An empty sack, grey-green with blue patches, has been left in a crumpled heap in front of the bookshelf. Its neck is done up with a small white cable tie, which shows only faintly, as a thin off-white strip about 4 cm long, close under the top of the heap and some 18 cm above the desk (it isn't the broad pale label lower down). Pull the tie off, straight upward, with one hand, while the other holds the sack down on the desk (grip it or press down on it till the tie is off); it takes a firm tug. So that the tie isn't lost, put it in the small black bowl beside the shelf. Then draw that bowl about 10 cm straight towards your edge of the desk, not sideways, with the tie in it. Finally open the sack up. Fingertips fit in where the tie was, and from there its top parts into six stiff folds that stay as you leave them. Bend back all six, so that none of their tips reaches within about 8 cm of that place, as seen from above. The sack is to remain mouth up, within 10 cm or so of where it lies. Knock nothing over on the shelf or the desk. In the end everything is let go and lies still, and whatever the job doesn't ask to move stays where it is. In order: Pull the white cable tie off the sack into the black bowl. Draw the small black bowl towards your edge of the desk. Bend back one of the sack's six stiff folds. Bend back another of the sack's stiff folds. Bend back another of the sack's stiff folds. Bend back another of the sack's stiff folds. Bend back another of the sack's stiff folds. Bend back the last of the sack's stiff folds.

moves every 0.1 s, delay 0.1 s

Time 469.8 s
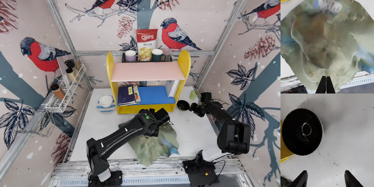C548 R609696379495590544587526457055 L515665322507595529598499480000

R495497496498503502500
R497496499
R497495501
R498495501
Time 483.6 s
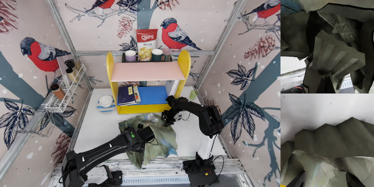C548 R549710359460590482523491403060 L493684305501597525596506474000

R532552481491497480500 L456519470495497510500
R532552481491497480500 L454519470496497510500
R532552481490497480500 L457518472495497511500
R532553481490497480500 L467502481499497507500
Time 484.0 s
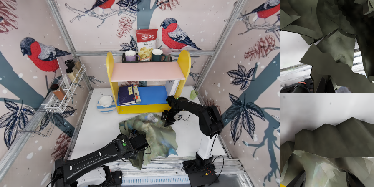C548 R549710359460590482523491403060 L485687299502596527596505474000

R532553481491497480500 L477486489503497505500
R531552482491497480500 L482483494505497504500
R532553481490497480500 L490474500509496499500
R532552481490497480500 L494471504510496497500
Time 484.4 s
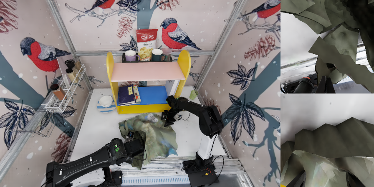C548 R549710359460590482523491403060 L482682296503595531596505474000

R532552481491497480500 L496471505511496496500
R532552482491497480500 L495481504507496498500
R531552482491497480500 L494486504506496500500
R532553481490497480500 L494489504506496500500
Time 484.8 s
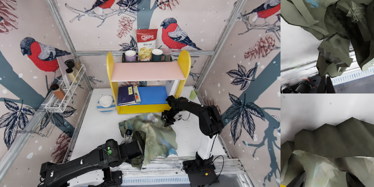C548 R549710359460590482523491403060 L482673297509591540597501476000

R532553482491497480500 L496487504506497500500
R532552482491497480500 L497488504505497499500
R532552481491497480500 L496490504505497500500
R532552481491497480500 L496492503504497500500
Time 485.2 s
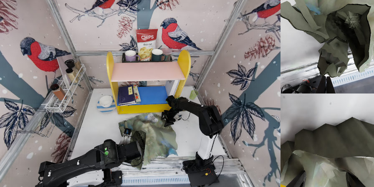C548 R549710359460590482523491403060 L483668298512588546597499477000

R532553482491497480500 L496492503504498500500
R532552481490497480500 L496492503504498500500
R532552481490497480500 L497493503504498500500
R532552481491497480500 L496496502502498501500
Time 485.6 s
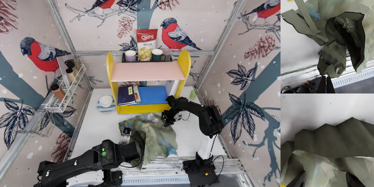C548 R549710359460590482523491403060 L483666298514586549597497476000

R531552482491497480500 L496498502501498502500
R531552482491497480500 L496500502501498502500
R532552481490497480500 L496501502501498502500
R532553481490497480500 L496502502500498502500
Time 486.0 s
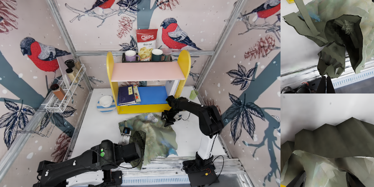C548 R549710359460590482523491403060 L483665298515586550597497477000

R532552481491497480500 L496502501500498502500
R531552482491497480500 L497502501
R532553481491497480500 L497502501
R532553481490497480500 L498501501
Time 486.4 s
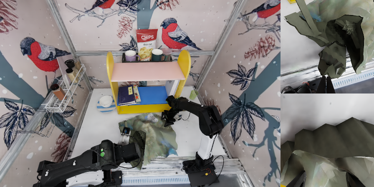C548 R549710359460590482523491403060 L483665299514585550597497477000

R532553481491497480500
R532552481491497480500
R532553481490497480500
R532553481490497480500
R532552481491497480500
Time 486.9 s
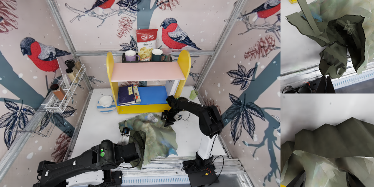C548 R549710359460590482523491403060 L482665299513586550597498478000

R532552481491497480500
R532552481490497480500
R532553481490497480500 L512501509499504503500
R532552481491497480500 L523501519497507505500
R531552482491497480500 L534501527496511507500
R532552482491497480500 L532500518496512503500
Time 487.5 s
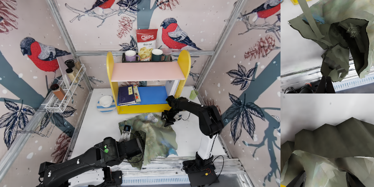C548 R549710359460590482523491403060 L485666304506587549598505479000

R532552481490497480500 L535499516496515502500
R532552481491497480500 L536497517495516501500
R531552481491497480500 L541496524495516503500
R532553482491497480500 L533500517495513502500
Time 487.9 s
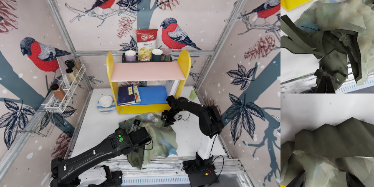C548 R549710359460590482523491403060 L494666312505590544594510469000

R532552481490497480500 L533501516495514502500
R532552481490497480500 L534501518495515502500
R532552481491497480500 L540501524494515504500
R531552482491497480500 L539513524494515504500
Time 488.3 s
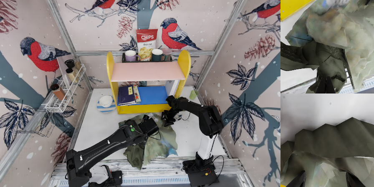C548 R549710359460590482523491403060 L501666318504591541591514460000

R531552482491497480500 L537521521494515504500
R532552481491497480500 L525519512495512502500
R532552481491497480500 L519524506497509499500
R532553481490497480500 L514530501499506497500
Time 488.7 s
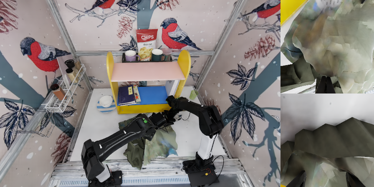C548 R549710359460590482523491403060 L510673325500594535584519450000

R532552481491497480500 L511527500499504496500
R532552481491497480500 L508512507500503496500
R532552481491497480500 L507494516501503495500
R531552481490497480500 L502479525501504496500
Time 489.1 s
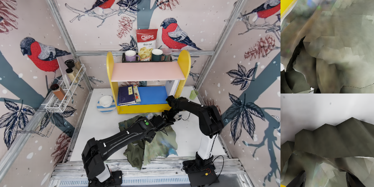C548 R549710359460590482523491403060 L509680325500594533583519448000

R532552481491497480500 L499468532501505498500
R532552481491497480500 L494461539501507501500
R531552481491497480500 L490462541501509504500
R532552481490497480500 L486468544502511506500
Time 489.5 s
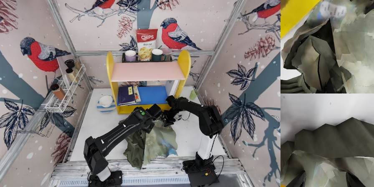C548 R549710359460590482523491403060 L508668336503593537583518448000

R532552481491497480500 L484473545503513508500
R532552481491497480500 L483485543503513509500
R532552481491497480500 L482494541503512510500
R532552481491497480500 L483501536503511510500
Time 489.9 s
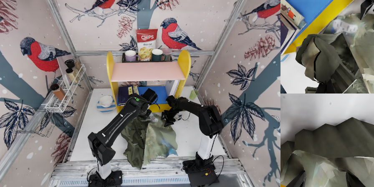C548 R549710359460590482523491403060 L503657354503590543578525442000

R532552481491497480500 L483494537506511510500
R532553481490497480500 L481488541509510511500
R532553481490497480500 L487472525513506508500
R532552481491497480500 L494457507517503505500
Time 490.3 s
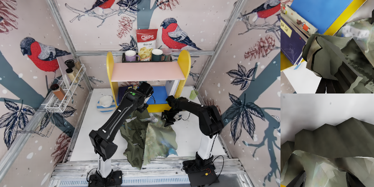C548 R549710359460590482523491403060 L497652365500586551571536440000

R532552481491497480500 L509466482511499497500
R532552481490497480500 L517476466506495491500
R532552481490497480500 L517486460502492487500
R532552481491497480500 L515497458498488486500
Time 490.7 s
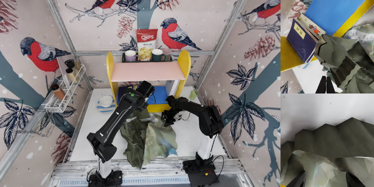C548 R549710359460590482523491403060 L500644358501581558573539444000

R531552482491497480500 L515503458496486484500
R532553482491497480500 L516504461496487485500
R532552481491497480500 L516504459496486484500
R532552481491497480500 L516501460496486483500
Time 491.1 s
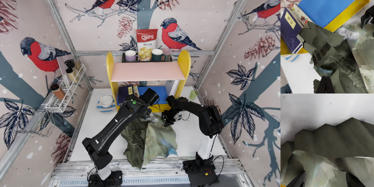C548 R549710359460590482523491403060 L504646347503583555582529451000

R532552481491497480500 L515502462496486484500
R532552481491497480500 L511500473497489487500
R532552481491497480500 L509501477497491489500
R532553481490497480500 L508502479497492490500
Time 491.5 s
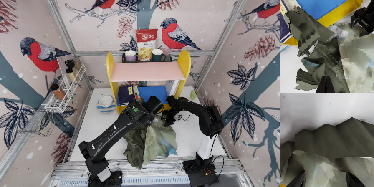C548 R549710359460590482523491403060 L508646337507584554590518460000

R532552481490497480500 L508502478497493491500
R532552481491497480500 L509500479498495491500
R532552481491497480500 L507500483498495492500
R532552481491497480500 L506500485499496493500
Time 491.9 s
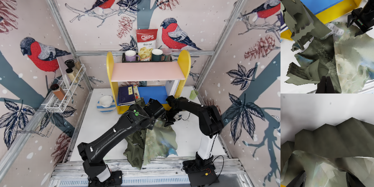C548 R549710359460590482523491403060 L510647331509585552594510466000

R532552481490497480500 L506500487499497494500
R532552481491497480500 L506500487499497494500
R532552481491497480500 L506500487499497494500
R532552481491497480500 L505499489499498495500
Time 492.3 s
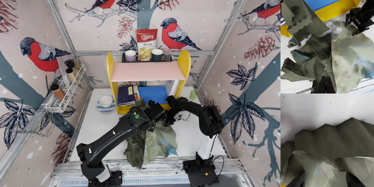C548 R549710359460590482523491403060 L511648328510585552595507470000

R532552481491497480500 L504499492499499496500
R532552481491497480500 L503499494
R532552481490497480500 L503499495
R532552481490497480500 L503499495
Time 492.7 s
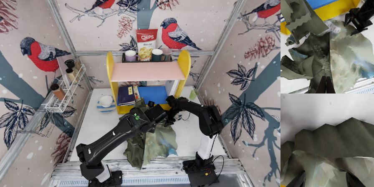C548 R549710359460590482523491403060 L511648327511585552596505472000

R532552481491497480500 L503499495
R532552482491497480500 L503499495
R531552482491497480500 L502499496
R532552481491497480500 L502500498
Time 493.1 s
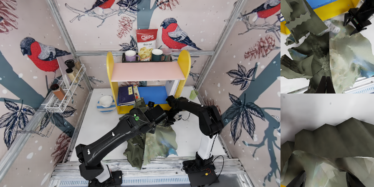C548 R549710359460590482523491403060 L511647326512585552596504471000

R532552481491497480500 L502500499
R532552481491497480500 L503501500
R532553481490497480500 L503500500
R532552481490497480500 L502500500
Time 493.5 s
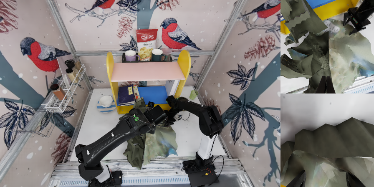C548 R549710359460590482523491403060 L511647326512585551596503471000

R532552481491497480500
R532552481491497480500
R532552481491497480500
R532552481491497480500
R532552481491497480500 L500515500498500501500
R532552481491497480500 L500530499495500503500
R532552481490497480500 L499534499494500503500
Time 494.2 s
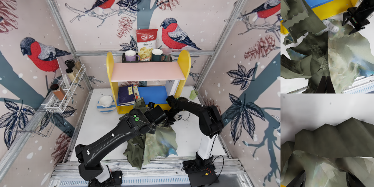C548 R549710359460590482523491403060 L511652325511586549595504470000

R532552481491497480500 L500535500494500502500
R532552481491497480500 L501535502495500500500
R532552481491497480500 L500526503496499500500
R532552481491497480500 L500527504496499500500
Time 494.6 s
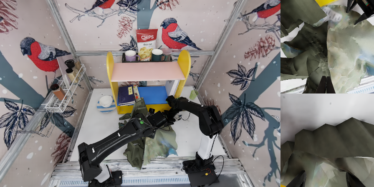C548 R549710359460590482523491403060 L511663324508590543595506470000

R532552481490497480500 L501530504496500500500
R532552481491497480500 L499528503496500501500
R532552481491497480500 L499530503496500502500
R532552481491497480500 L501532504496500502500
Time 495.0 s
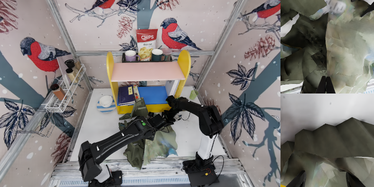C548 R549710359460590482523491403060 L511673324506592538595506470000

R532553481490497480500 L500530504496500502500
R532552481491497480500 L505519510497500501500
R532552481491497480500 L512507517
R532552481491497480500 L518492524499499499500
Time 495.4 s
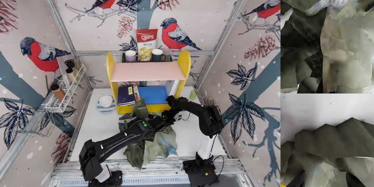C548 R549710359460590482523491403060 L512680325505593535595506471000

R532552481491497480500 L522480529499499498500
R532552481491497480500 L528471536500498496500
R532552481491497480500 L530470540500498496500
R532552481491497480500 L530480541501498497500
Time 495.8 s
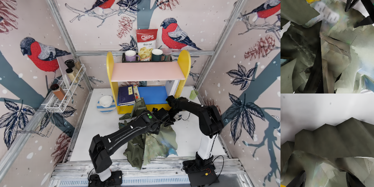C548 R549710359460590482523491403060 L523671336510592537596500473000

R532552481491497480500 L525492537501498499500
R532552481490497480500 L519500531501498501500
R532552481491497480500 L519506532502498500500
R532552481491497480500 L520509535504498498500
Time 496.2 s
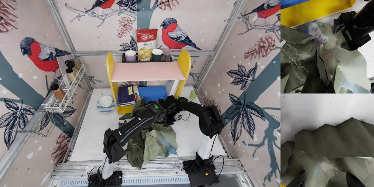C548 R549710359460590482523491403060 L533667347515590540597496475000

R532552481491497480500 L520512536505497497500
R532552481490497480500 L523508540508497494500
R532552481491497480500 L526503543511497492500
R532552481491497480500 L520502536510497493500
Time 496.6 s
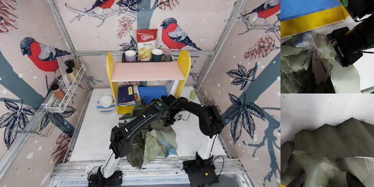C548 R549710359460590482523491403060 L540669355520587545597490477000

R532552481491497480500 L511478526512497491500
R532552481491497480500 L503453517515498488500
R532552481490497480500 L489454501511498492500
R532552481490497480500 L476458487507498496500
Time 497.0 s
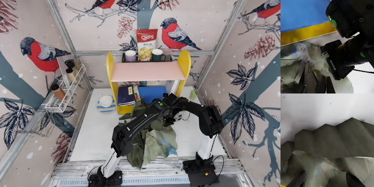C548 R549710359460590482523491403060 L544665359526581552596484476000

R532552481491497480500 L466471476502498501500
R531552482491497480500 L473486482
R531552482491497480500 L473499479496499506500
R532552481491497480500 L472506475494499508500
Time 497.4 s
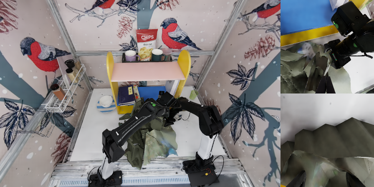C548 R549710359460590482523491403060 L536656353527580554596483477000

R532552481491497480500 L466508467492500509500
R532552481491497480500 L471502472494500507500
R532552481491497480500 L471499471494500506500
R532552481491497480500 L470501470493500506500
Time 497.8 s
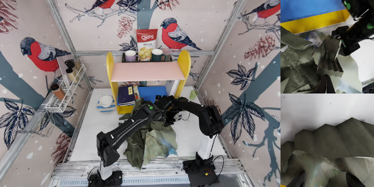C548 R549710359460590482523491403060 L529658345522585548597488478000

R532552481491497480500 L467506465491500508500
R532552481491497480500 L472504470492500507500
R532552481490497480500 L475503473493500506500
R532552481491497480500 L477504477493500506500
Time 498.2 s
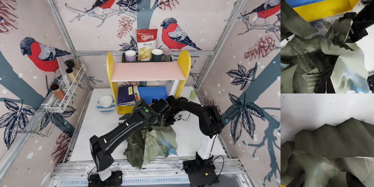C548 R549710359460590482523491403060 L521659337517589543597492478000

R532552481491497480500 L478505478493500506500
R532552481491497480500 L481503480494500505500
R532552481490497480500 L483503482495500505500
R532552481491497480500 L485502484496500504500
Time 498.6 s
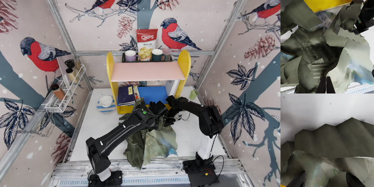C548 R549710359460590482523491403060 L516660331513592538597495478000

R531552481491497480500 L486502487497500504500
R532552481491497480500 L487502488497500503500
R532552481491497480500 L487501489497500503500
R532552481491497480500 L487501489497500503500
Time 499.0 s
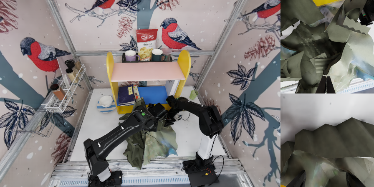C548 R549710359460590482523491403060 L514660328512592536598496478000

R532552481491497480500 L489501490497500503500
R532552481491497480500 L491501492497500503500
R532552481491497480500 L493501494498500502500
R532552481491497480500 L494501495
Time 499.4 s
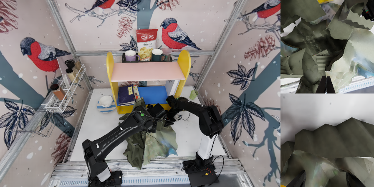C548 R549710359460590482523491403060 L513660327511593535598497478000

R532552481491497480500 L494500495
R532552481491497480500 L494500496
R532552481491497480500 L495499496
R532552481491497480500 L496500497
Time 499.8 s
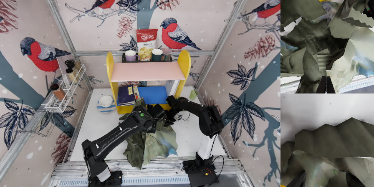C548 R549710359460590482523491403060 L512660326510593535598497478000

R532553481490497480500 L498501499
R532552481491497480500
R532552481491497480500
R532552481491497480500
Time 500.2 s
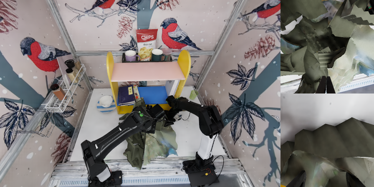C548 R549710359460590482523491403060 L511660326510594534598498478000

R532552481491497480500 L500515501497500502500
R532552481490497480500 L501531501495500504500
R532552481491497480500 L501527501496500503500
R531552481491497480500 L504529503497500501500
R531552481491497480500 L507532506499500500500
